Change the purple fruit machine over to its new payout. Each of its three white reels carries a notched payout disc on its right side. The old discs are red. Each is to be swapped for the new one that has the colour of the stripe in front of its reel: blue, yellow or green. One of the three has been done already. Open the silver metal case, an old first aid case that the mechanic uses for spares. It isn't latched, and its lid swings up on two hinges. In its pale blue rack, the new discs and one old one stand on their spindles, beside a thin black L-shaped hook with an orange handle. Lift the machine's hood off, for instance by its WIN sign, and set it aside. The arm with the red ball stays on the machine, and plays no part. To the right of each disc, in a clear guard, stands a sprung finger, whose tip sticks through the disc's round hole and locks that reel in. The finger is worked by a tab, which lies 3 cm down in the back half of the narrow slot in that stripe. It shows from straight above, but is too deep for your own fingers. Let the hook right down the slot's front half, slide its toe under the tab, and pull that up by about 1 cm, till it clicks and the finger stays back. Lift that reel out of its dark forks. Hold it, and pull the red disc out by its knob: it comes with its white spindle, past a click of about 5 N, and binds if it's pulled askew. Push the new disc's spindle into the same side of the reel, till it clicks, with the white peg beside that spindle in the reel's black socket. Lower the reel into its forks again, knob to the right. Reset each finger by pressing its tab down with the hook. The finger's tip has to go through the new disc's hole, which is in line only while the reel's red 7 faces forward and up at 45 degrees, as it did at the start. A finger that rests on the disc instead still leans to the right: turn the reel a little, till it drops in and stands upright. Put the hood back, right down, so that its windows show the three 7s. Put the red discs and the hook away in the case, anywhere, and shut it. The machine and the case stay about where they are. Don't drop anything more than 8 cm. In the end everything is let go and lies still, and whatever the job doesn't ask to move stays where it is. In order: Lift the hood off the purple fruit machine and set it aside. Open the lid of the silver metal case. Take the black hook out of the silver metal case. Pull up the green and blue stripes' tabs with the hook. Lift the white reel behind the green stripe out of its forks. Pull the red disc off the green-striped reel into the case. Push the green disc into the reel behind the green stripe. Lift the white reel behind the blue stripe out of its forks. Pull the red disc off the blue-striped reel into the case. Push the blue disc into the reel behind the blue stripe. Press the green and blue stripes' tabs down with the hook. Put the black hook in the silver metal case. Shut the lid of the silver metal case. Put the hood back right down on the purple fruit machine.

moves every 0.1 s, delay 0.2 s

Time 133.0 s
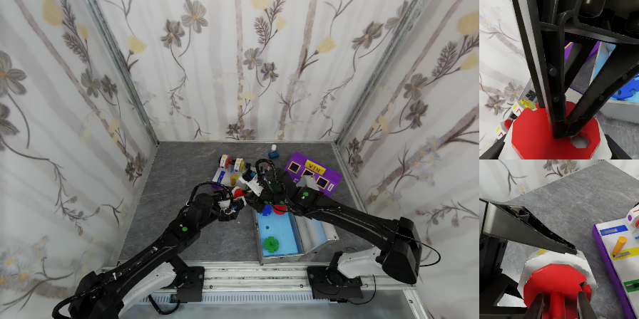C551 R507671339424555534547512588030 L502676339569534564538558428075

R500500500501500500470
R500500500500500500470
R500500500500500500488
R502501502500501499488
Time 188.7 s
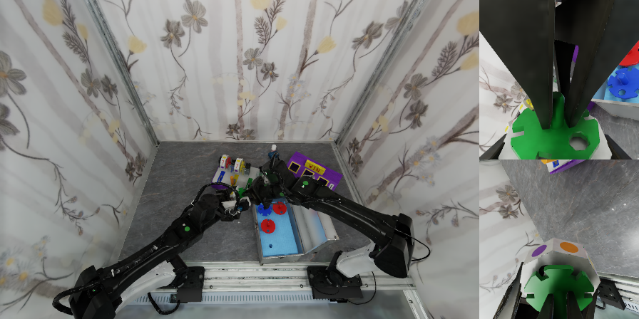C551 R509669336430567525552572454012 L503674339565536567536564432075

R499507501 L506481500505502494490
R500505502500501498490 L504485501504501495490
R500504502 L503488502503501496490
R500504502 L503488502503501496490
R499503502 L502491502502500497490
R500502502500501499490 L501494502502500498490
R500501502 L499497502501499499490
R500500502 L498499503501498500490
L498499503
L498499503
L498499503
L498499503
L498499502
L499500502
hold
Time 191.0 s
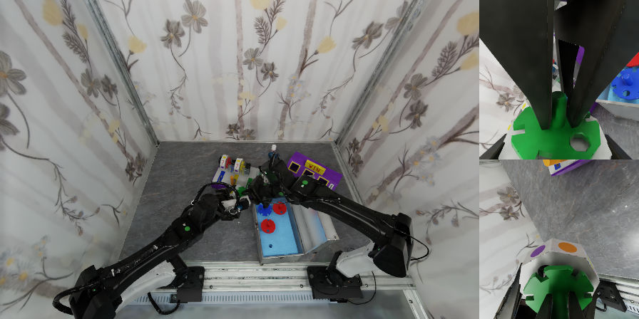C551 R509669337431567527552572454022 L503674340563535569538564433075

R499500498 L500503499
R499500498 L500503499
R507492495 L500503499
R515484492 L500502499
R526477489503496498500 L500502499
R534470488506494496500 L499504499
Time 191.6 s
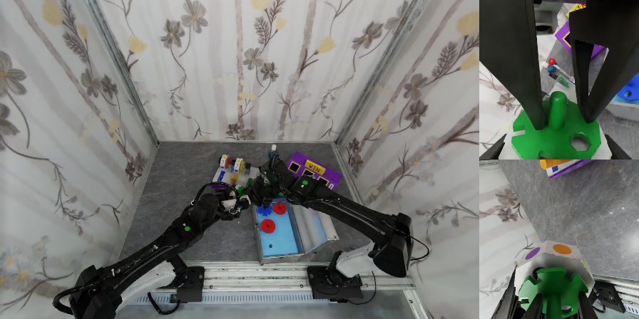C551 R510670337432569526553571453031 L503673340564534569538564434075

R539471490511490492500 L495507501498498502490
R542474492515488488500 L491510504497496504490
R543479493517486486500 L494512517498495508490
R543482493518485484500 L499514528498495513490
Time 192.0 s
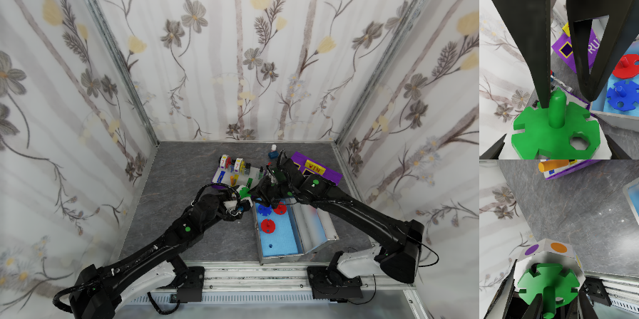C551 R518665334435571527560570461031 L506671338568531566536564432075

R536478497518486487500 L507518536498498517490
R530475498519486490500 L512521537499500520490
R526474499518487492500 L511523537499501521490
R519476500515491495500 L508518524500502517490
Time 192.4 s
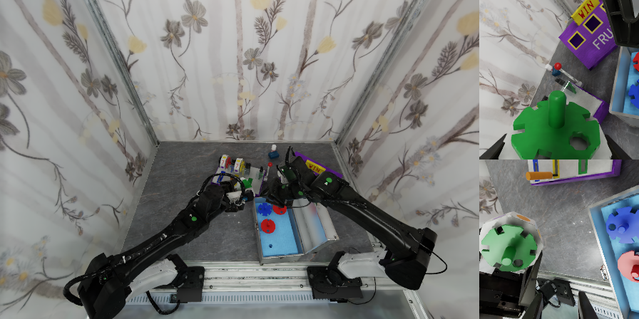C551 R529666333445579527576561477031 L508672350560538570534567434075

R518475501514492496500 L507519524499502518490
R519475502515492496500 L507522527499502519490
R522474502516491495500 L510524535498502522490
R517473502514493497500 L505526526497502519490
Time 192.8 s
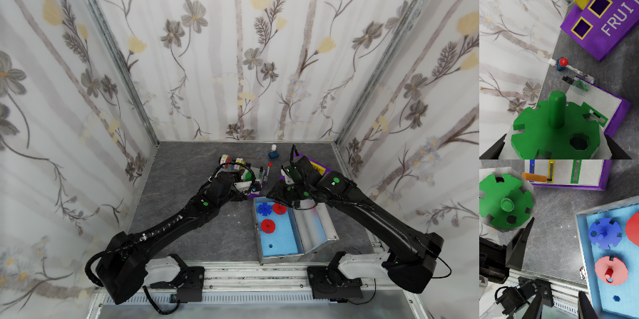C551 R534666332449581528582556487031 L511672359556542571526573437075

R514474502513493499500 L505527524497502520490
R512475502512494500500 L505526526497502521490
R512476502512495500500 L509526534497501522490
R510477502510496501500 L504528525496501519490
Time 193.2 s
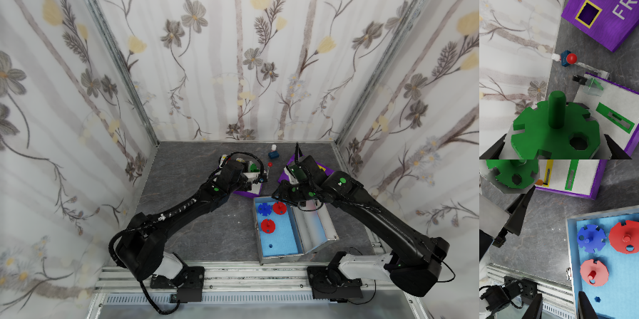C551 R539664332453583531586551497031 L516673370550547572516577438075

R506478502509497502500 L502531523495501520490
R504479502508498503500 L502531524495501522490
R503478502507499503500 L505529529495501522490
R502478502507499504500 L502530522495501520490
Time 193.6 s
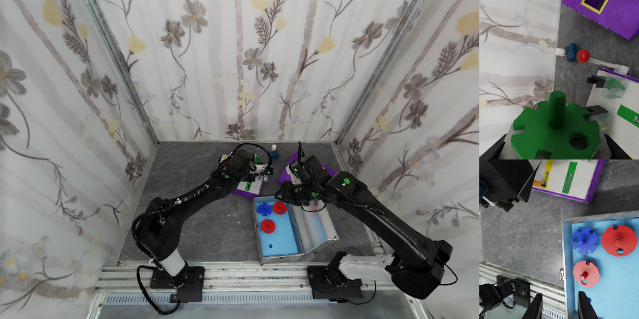C551 R541664332454583532588548501031 L520674381543552574506580440075

R502478502507499504500 L498535514494501518490
R501480502506499504500 L496536509493501516490
R501486502504500503500 L497534508493501515490
R500494502 L497533507494500514490
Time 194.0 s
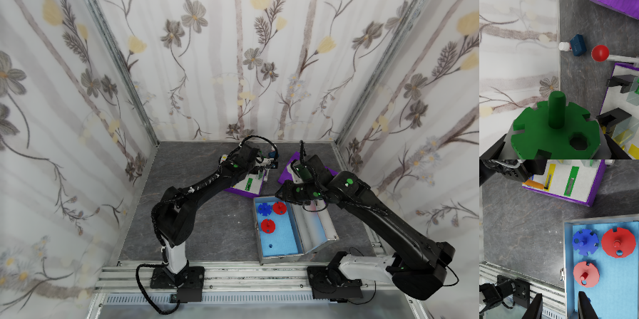C551 R542660332452580535587549504031 L524676391536556575495581442075

L496530502494500511490
L495531498493501510490
L496532496493501509490
L496533497494501508490
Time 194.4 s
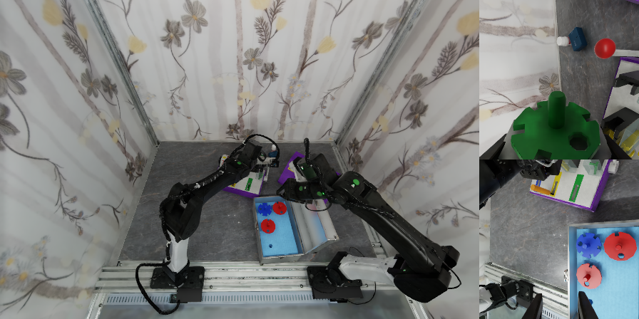C551 R542658332451579537586551505031 L524678395532557575491581442075

L496535497494501508490
L497535497494501507490
L497533496494501507490
L497532495494501506490
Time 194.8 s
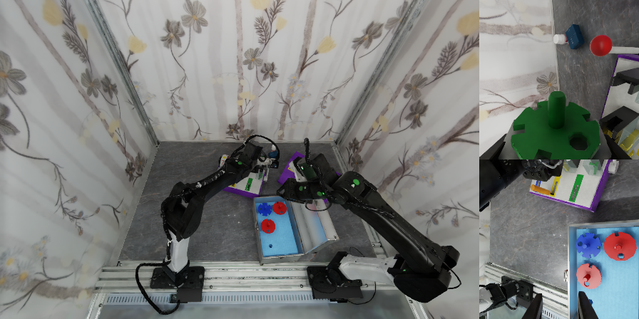C551 R542658332451579537586551505031 L524680395531558575490581442075

L496531495494501506490
L496530494494502506490
L496531494493502507490
L496532494493502507490
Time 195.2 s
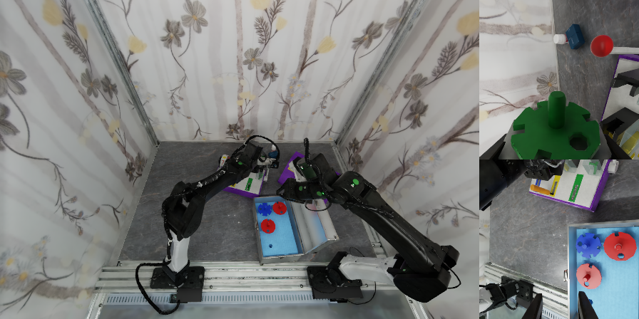C551 R542658332452579537586550505031 L524680396531558576490581442075

L496529494493501506490
L496522494494501505490
L497511495496501503490
L499503497
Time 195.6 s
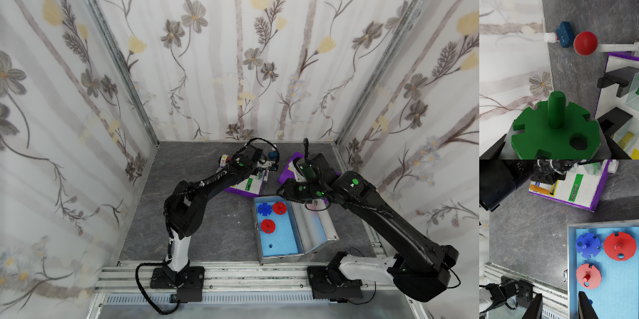C551 R542658332452579537586550505031 L523687395528563573486578439075

hold
hold
hold
L500498500
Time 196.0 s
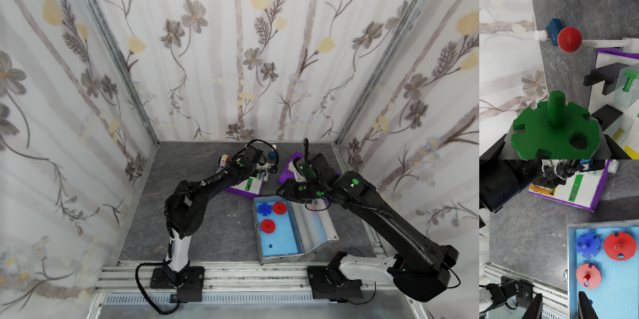C551 R542658332452579537586550505031 L523688394528564572484577438075

L500498500
L500498500
L500498500
L501498500
L500498500
L501498500
L501498500
L500498500
L500498500
L500498500
L500498500
L500498500
L500501500
L500504501
L500506501500500500490
L499505503500499500490
L498505504500499500490
L498506504
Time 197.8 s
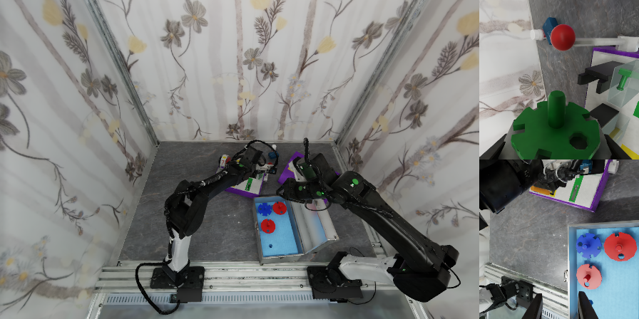C551 R542658332451579537586550505031 L522690394527565571484576437075

L496507504499498501490
L495508504
L494508504
L493510504
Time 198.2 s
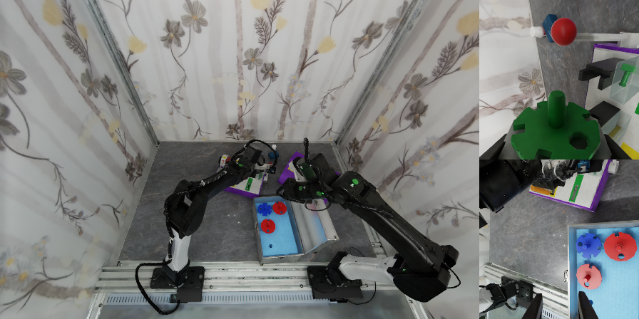C551 R542658332451579537586550505031 L521690394526565571484576437075

L493511503498498501490
L497512502
L499514501498499502490
L500516500498500502490
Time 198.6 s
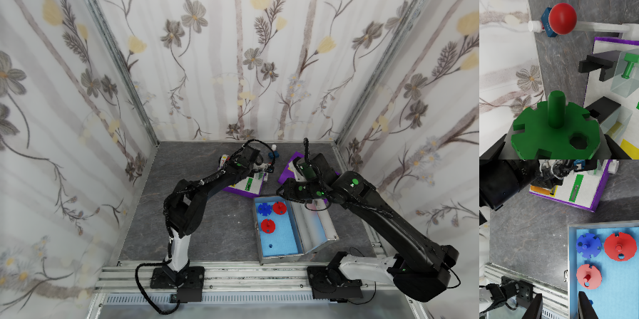C551 R542658332451579537586550505031 L519691395525566571485575436075

L501518500497500502490
L502521500497500503490
L502524500496500503490
L502524500496500503490
L504527499496500503490
L505530498495501504490
L505531498495501504490
L504534497494501505490
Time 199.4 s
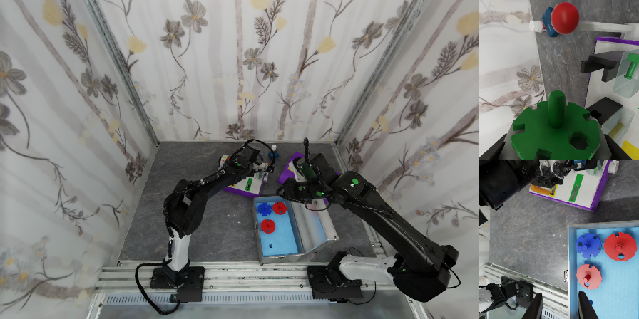C551 R542658332451579537586550505031 L519691396525565572486576437075

L504537497493501505490
L500500500500500500490
L500500500
L501502499
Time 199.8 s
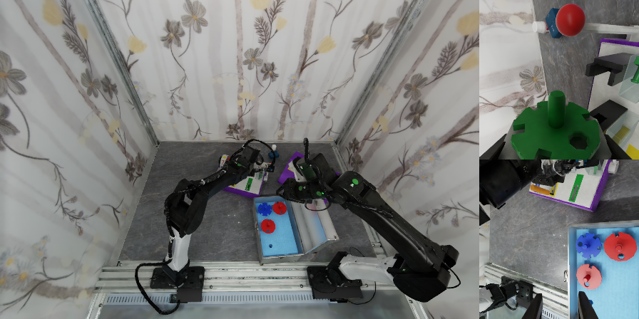C551 R542658332451579537586550505031 L520691397526564573486577438075

L502502498
L503499497500501500490
L504496496
L504495496
L506496495500502500490
L508496494
L509496494
L510498493500503500490
L512500492500503500490
L512500492500503500490
L511503492
L507506494499502501490
L505507495
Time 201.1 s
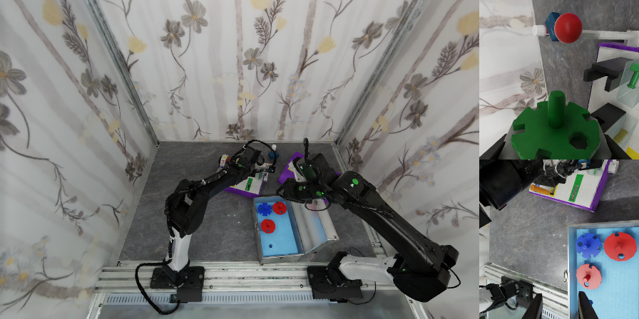C551 R542658332451579537586550505031 L521691396527564572485577438075

L504508496498501501490
L503510496
L503511496
L500512497498500502490
L498511499
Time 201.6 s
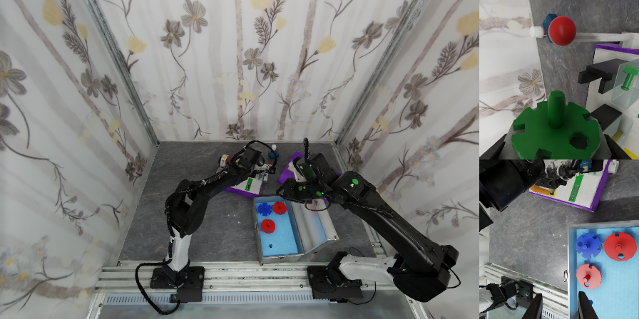C551 R542658332451579537586550505031 L521692395527565571484576437075

L497510500498499502490
L497512500498499502490
L497514500498499502490
L497516500497499503490
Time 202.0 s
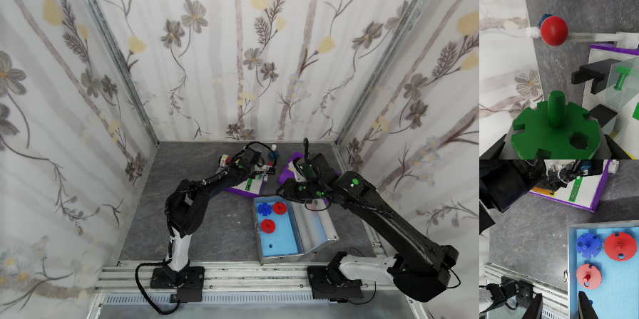C551 R542658332451579537586550505031 L521693394527565571484575436075

L497518500497499503490
L498520501497499503490
L499523500496499504490
L500523500496499504490
L500523500497499504490
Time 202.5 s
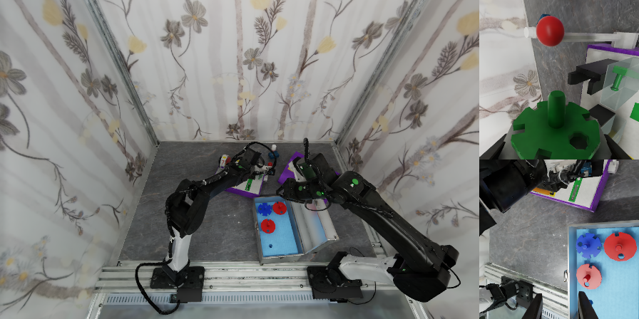C551 R542658332451579537586550505031 L521695394527566570483575436075

L501520500497500503490
L502518500497500503490
L502519500497500503490
L502520501497500503490
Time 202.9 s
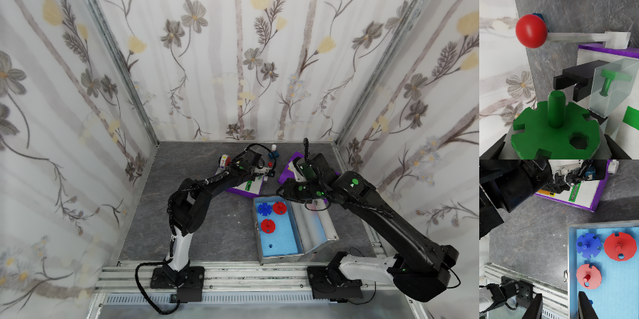C551 R542658332451579537586550505031 L521698394526568569482573434075

L502519501498500503490
L502518501498499503490
L502521501497499504490
L502522500497500504490
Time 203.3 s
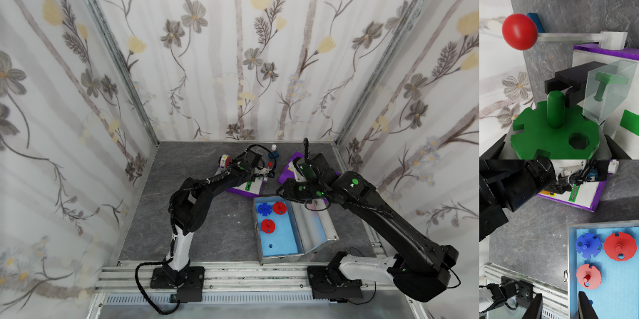C551 R542658332451579537586550505031 L522700395526569568482573434075

L502523500496500504490
L502523499496500504490
L502522499496500504490
L501519498496500504490
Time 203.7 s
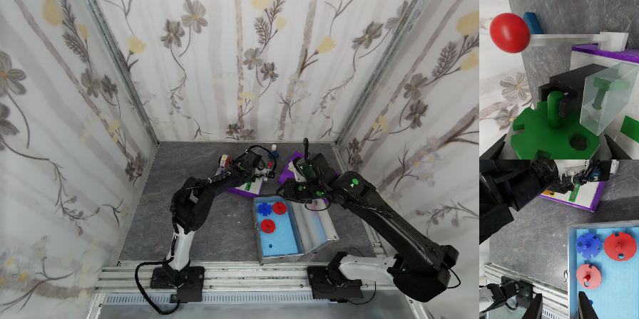C551 R542658332451579537586550505031 L522702395525569568482572433075

L501514498497500503490
L501511498497500503490
L501511498497500503490
L501511498497500503490
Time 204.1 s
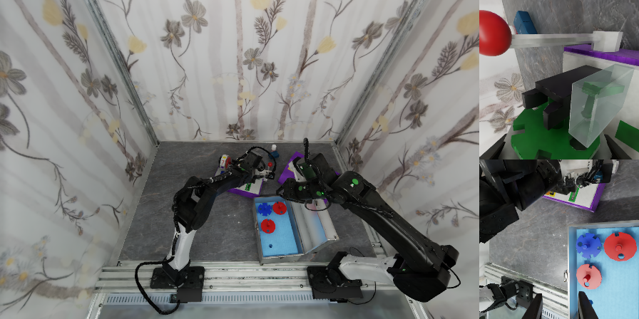C551 R542658332451579537586550505031 L522704395524570567481571433075

L501510499498499503490
L500506499
L500503499
L500503499
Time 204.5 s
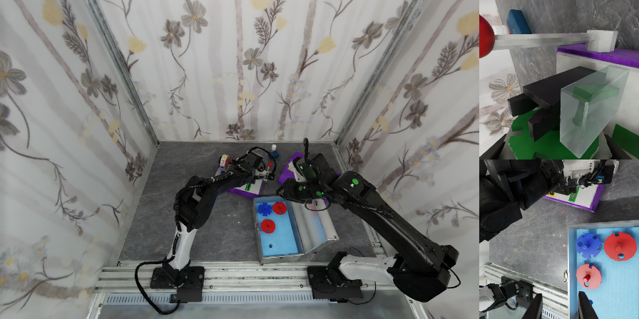C551 R542658332451579537586550505031 L522706395523572566480570431075

L500503499
L500503499
L500503499
L500502499
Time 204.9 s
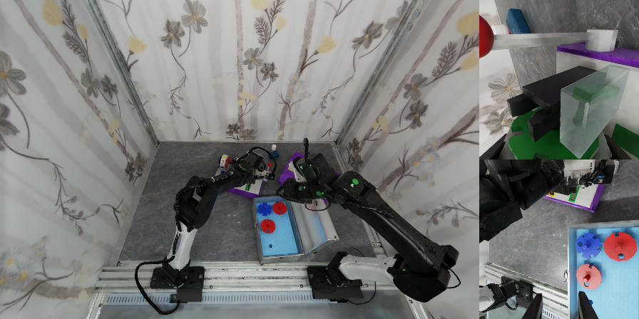C551 R542658332451579537586550505031 L522706395522572566480570431075

L500502499
L500502499
L500502499
L500502499
L500502499
L500502499
L500502499
L500502499
L500502499
L500502499
L500502499
L500502499
L500502500499501500522
L500502499499501500523
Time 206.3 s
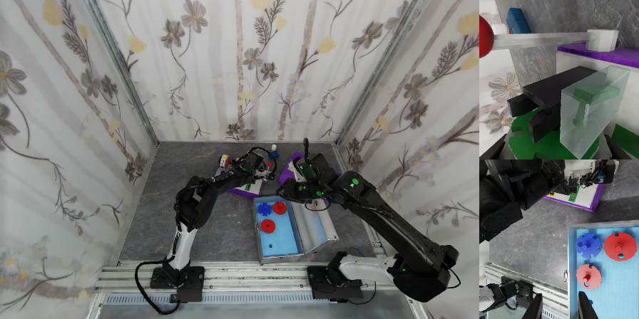C551 R542658332451579537586550505031 L522706395522572566480570431075

L500502500499501500520
L500495501
L500496501
L500496501
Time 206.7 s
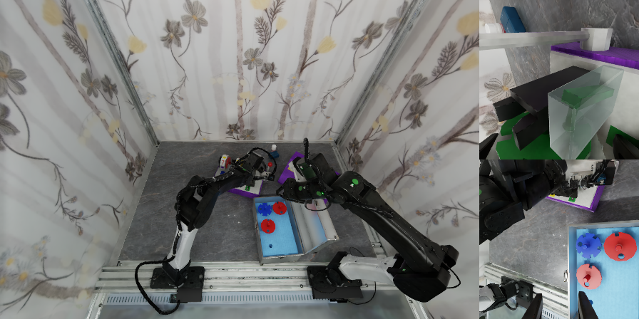C551 R542658332451579537586550505031 L522708395521573565479568430095

L499491496
L497486491502501498500
L495481487502501498500
L494476482502502498500
L496465482503502498500
L496459481503501498500
L492450487503501497500
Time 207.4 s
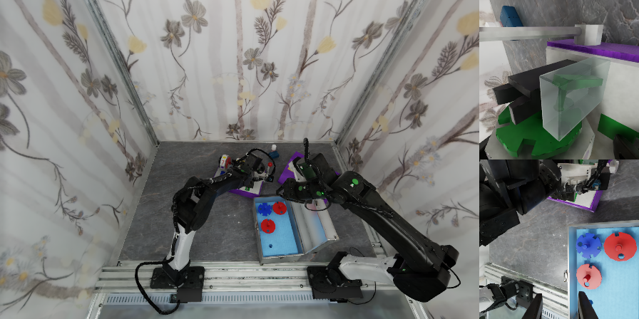C551 R542658332451579537586550505031 L520706391522573565479568430096

L486445493503501497500
L472443506503502496500
L461440517503502496500
L453450523504502495500
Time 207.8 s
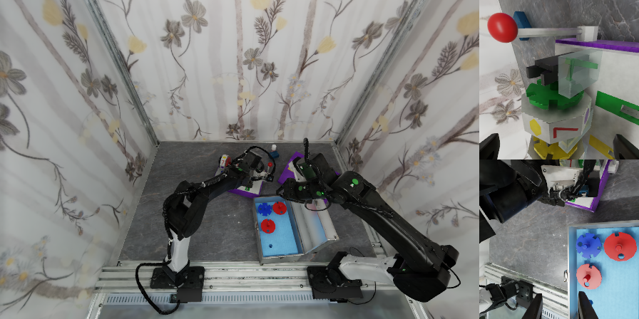C551 R542658332451579537586550505031 L517695387524573564477568430096

L454462519504504495500
L460474512503506496500
L465488507503507496500
L465499504502507496500
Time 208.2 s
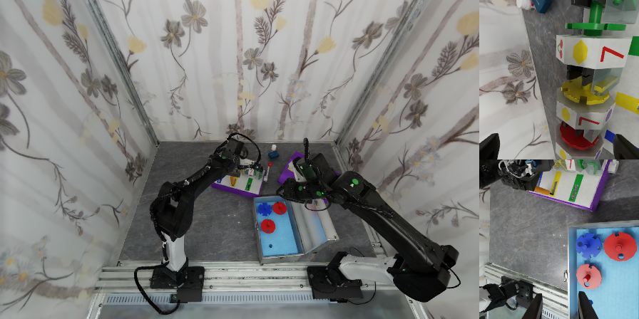C551 R542658332451579537586550505031 L501686396525572565481569430096

L466504503503507496500
L473504505506506495500
L480500506508506495500
L488496506509505495500
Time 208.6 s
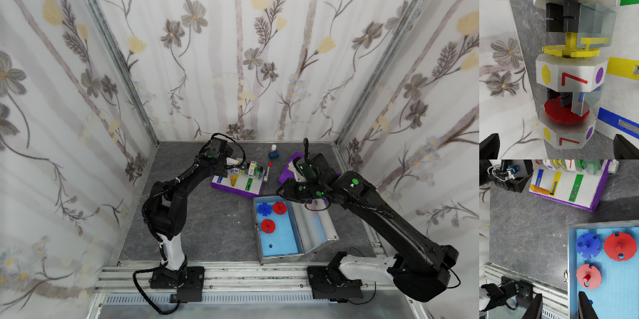C551 R542658332451579537586550505031 L487695397527575560480565427096

L493490507510505495500
L496490509509504496500
L497491509508503497500
L498492509507502497500
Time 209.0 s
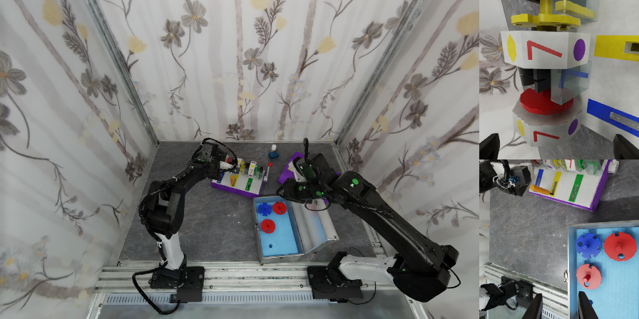C551 R542658332451579537586550505031 L483700397531574560480567428096

L498495507505502498500
L499498507504502498500
L500501508503502498500
L502503509
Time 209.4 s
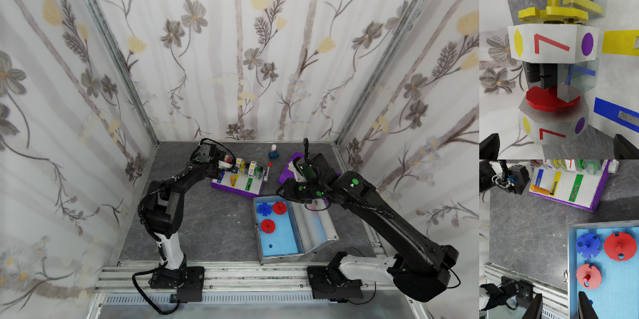C551 R542658332451579537586550505031 L483699399533572562479569431096

L502502509502501499500
L502497509503501499500
L502492509504501499500
L502488509505501499500
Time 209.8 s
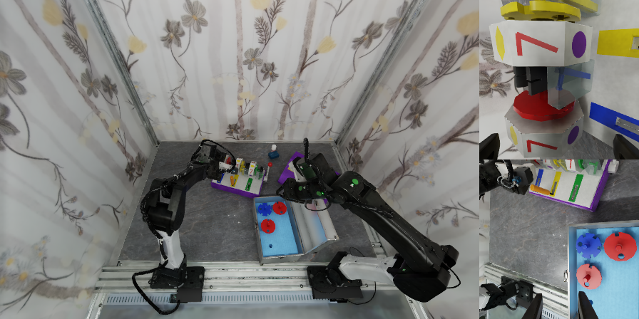C551 R542658332451579537586550505031 L483703399533573560479567429096

L501487508505501498500
L501487508505501498500
L501488507505501498500
L501488507504500499500
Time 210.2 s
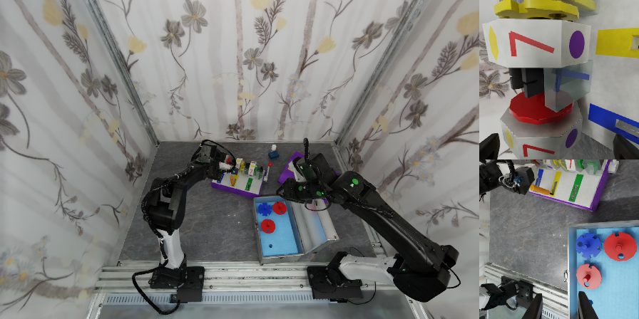C551 R542658332451579537586550505031 L483703400533573560479567429096

L500490506503500499500
L499493504
L499497501
hold
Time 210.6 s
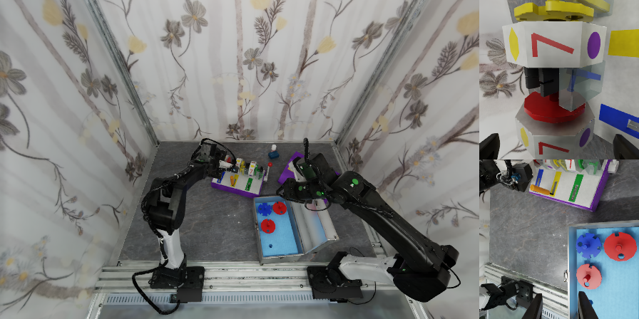C551 R542658332451579537586550505031 L484700402534571562479570432096

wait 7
L500502501
L500503504
L501505506
L502508508
L503511510
L504513510
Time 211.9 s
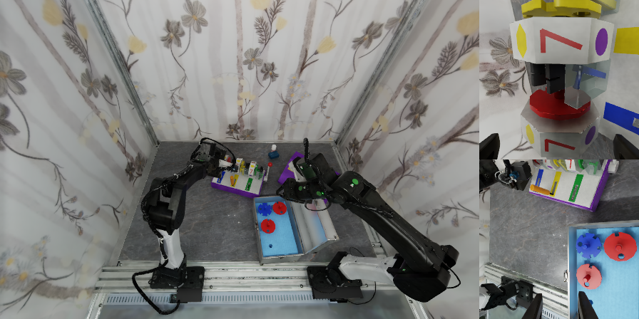C551 R542658332451579537586550505031 L484700403534570563479571432096

L504512509498500501500
L505510509
L504508508
L502512505
